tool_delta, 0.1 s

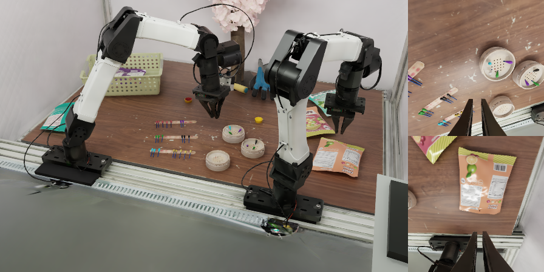R 370 688 1058, 1 100 4, 95 1 -30, 11. L 30 741 1226, 13 99 -6, 81 -14 -57, 13. Camera 828, 0 56 83, 100 0 0

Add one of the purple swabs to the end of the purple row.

R500500500500500500501 L516525504505499562501
